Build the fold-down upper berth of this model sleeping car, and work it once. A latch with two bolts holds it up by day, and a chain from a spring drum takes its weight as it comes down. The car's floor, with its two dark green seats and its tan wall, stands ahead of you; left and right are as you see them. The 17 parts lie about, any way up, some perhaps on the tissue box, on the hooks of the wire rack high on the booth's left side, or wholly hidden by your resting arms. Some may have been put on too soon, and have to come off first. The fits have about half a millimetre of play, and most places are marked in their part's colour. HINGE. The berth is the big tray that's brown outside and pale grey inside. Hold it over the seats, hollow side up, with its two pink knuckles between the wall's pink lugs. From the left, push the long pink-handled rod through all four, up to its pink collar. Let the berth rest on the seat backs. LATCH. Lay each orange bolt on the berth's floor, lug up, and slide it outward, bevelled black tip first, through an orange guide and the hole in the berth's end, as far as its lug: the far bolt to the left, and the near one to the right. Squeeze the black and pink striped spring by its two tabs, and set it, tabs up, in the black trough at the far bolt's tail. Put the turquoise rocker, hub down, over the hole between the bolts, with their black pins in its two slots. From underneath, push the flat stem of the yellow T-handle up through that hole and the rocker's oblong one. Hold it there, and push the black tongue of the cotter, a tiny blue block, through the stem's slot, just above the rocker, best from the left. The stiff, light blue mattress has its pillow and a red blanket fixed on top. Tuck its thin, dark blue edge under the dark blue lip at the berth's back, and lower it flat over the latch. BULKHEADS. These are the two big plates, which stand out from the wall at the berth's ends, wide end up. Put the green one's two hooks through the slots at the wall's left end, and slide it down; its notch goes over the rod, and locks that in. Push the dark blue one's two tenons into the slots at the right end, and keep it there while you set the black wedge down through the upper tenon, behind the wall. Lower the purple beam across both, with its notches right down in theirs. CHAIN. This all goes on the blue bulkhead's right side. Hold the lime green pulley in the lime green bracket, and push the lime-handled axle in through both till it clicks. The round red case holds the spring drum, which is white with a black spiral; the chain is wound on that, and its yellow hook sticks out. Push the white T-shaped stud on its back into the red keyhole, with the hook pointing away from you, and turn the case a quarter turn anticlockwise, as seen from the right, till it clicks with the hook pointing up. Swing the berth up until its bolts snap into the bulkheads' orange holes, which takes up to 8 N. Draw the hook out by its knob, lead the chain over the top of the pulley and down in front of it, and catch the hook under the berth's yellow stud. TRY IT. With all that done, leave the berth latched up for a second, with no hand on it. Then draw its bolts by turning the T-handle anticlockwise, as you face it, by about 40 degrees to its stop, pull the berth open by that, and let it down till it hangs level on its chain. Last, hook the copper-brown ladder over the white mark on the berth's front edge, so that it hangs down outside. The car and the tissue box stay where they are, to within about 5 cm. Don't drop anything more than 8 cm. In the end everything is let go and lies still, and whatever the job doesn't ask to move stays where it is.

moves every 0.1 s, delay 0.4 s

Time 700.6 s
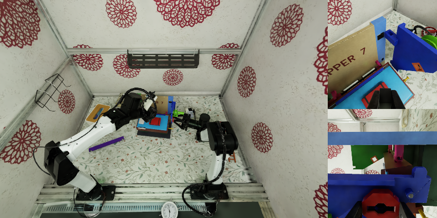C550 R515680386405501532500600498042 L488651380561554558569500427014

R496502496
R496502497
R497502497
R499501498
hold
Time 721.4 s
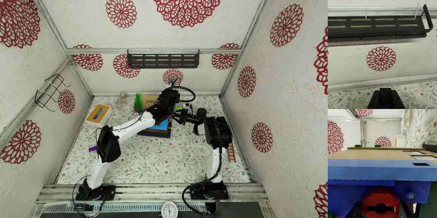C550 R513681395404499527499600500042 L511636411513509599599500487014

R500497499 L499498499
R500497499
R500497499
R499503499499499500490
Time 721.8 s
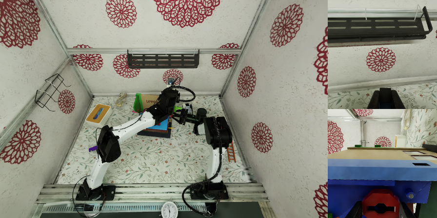C550 R513681395404499527499600500042 L511635411513508599599499487014

R498508499497499500490
R496513500495499500490
R496517500493499500490
R495518500493499500490
R495518500493499500490
R496518500493499500490
R496518500493499500490
R495518500493499500490
R498510501496500500490
R500502502500500500490
R500502502
R500503502
R500503502
R500503502
R500503502
R500503502
R500503502
R500502502
R499502502
R500502502
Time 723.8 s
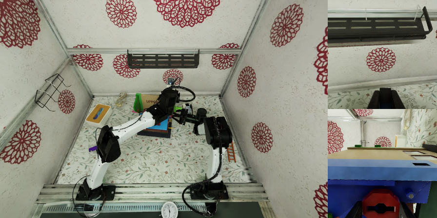C550 R513681395404499527499600500042 L511635411513508599599499487014

R499507501498500500490
R497511500496500500490
R497515499495499500490
R496519499493499500490
R496519499493499499490
R496518499493499499490
R496518499493499499490
R496518499493499499490
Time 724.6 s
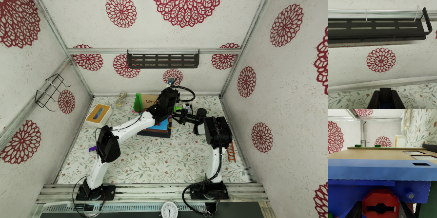C550 R513681395404499527499600500042 L511634411513508599599499487014

R496518499493499499490
R498510500496500500490
R500501502500501500490
R500501502
R500501502
R500501502
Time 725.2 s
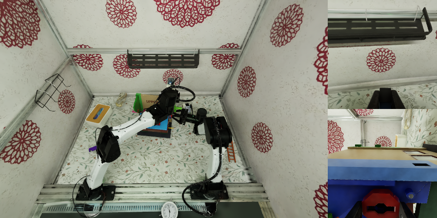C550 R513681395404499527499600500042 L511634411513508599599499487014

R500501502
R500501502
R500501502
R500501502
R500501502
R500501502 L500502500
R500501502 L499503500
L499504500
L499501500
L499500500
L500501500
L501502500
L502503500
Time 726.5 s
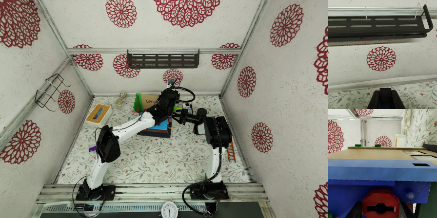C550 R513681395404499527499600500042 L511636411513509599599500487014

L502504500
L503505500
L503506501
L503506501
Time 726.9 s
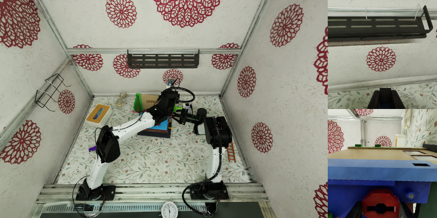C550 R513681395404499527499600500042 L511636411513508599599499487014

L502507502
L501508502
L500509502
L499510502
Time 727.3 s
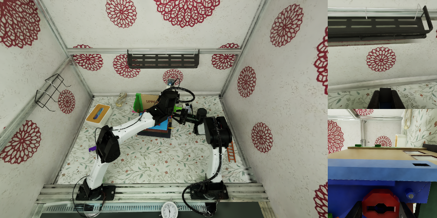C550 R513681395404499527499600500042 L511636411513508599599499487014

L500510501
L500510501
L501510501498500502490
L501510501498499502490
L501510501498500502490
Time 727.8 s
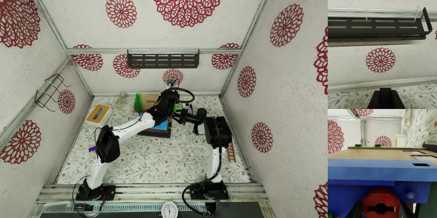C550 R513681395404499527499600500042 L511636411513506599599498487014

L501510501498500502490
L500510501498499502490
L501510501498500502490
L501510501498500502490
L500509501498499502490
L501509501498500502490
L500509501498499502490
L500509501498499502490
L501509501498500502490
L500508501498499502490
L500509501498500502490
L500508501
L500508501498500502490
L501508501
L501507501
L501502500
L500497500499500501490
L502494500
L502492500499500502490
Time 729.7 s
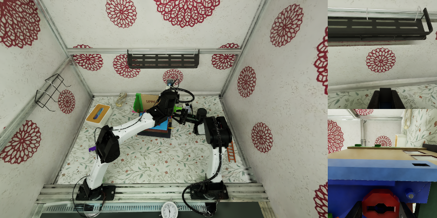C550 R513681395404499526499600500042 L511636411513506599599497487013

L502493501
L501496501
L500497501
L501497501
L501498501
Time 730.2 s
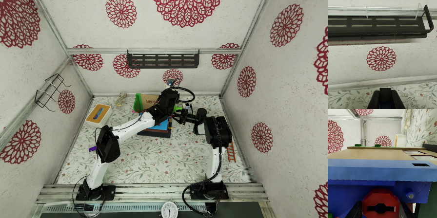C550 R513681395404499526499600500042 L511636411513509599599499487013

L502499500
L502500501
L503500501
L504501501
L504501500
L505502500
L505502500
L504503501
L503503501
L502504501
L500505501
L501505501
